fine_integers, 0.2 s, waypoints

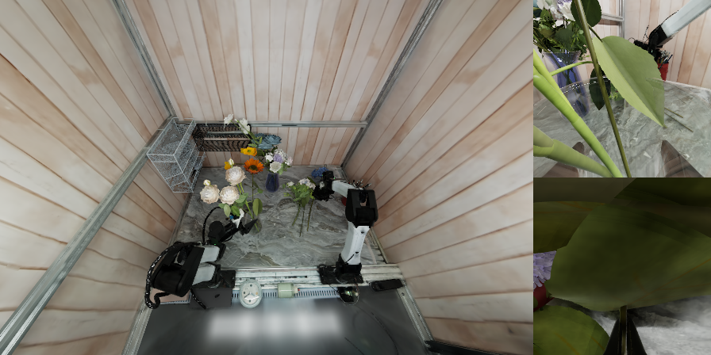R 444 -279 16, 24 23 -94, -41 -86 -32, 4. L 251 126 165, 57 -82 0, -82 -57 0, 67. Camera -110 63 897, 64 -2 -77, -3 -100 1
44449,-27919,1568,-27640,6527,-2664,401,25086,12587,16531,16383,-8544,16428,6712

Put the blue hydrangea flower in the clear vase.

42702,-29765,8019,-27566,6369,-2756,0,25103,12597,16532,16392,-8527,16428,2630
